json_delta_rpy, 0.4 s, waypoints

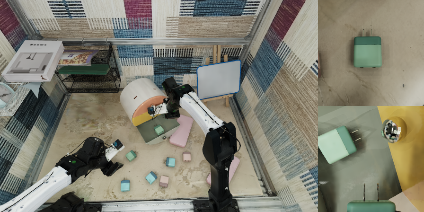R 413 -104 168, 26 21 -94, 94 15 29, 40. L 204 146 96, 37 -49 -79, -79 -61 1, 69. Camera -112 -45 889, 63 -2 -78, -3 -100 0

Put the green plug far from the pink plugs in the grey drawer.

{"right": {"position": {"x": 3.2, "y": 1.3, "z": -33.3}, "rotation": {"roll": -2.8, "pitch": 1.5, "yaw": 0.2}, "grip": 0.22}, "left": {"position": {"x": 12.7, "y": -12.6, "z": -17.2}, "rotation": {"roll": -1.2, "pitch": -1.3, "yaw": 1.9}, "grip": 0.78}}
